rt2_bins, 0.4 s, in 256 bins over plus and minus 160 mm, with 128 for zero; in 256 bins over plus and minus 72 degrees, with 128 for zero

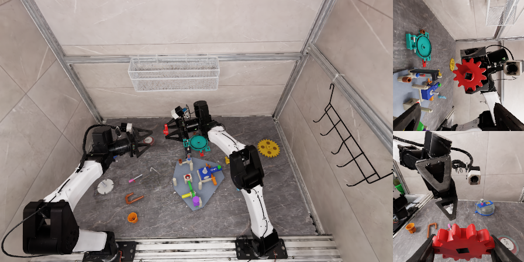R 429 79 251, -22 97 -8, 97 21 -9, 65. L 384 158 252, 50 -82 -26, 5 -28 96, 86. Camera -104 -50 896, 64 0 -77, -2 -100 -1

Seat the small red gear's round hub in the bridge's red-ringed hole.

0 120 89 130 99 152 93 104 105 146 104 163 93 109 128
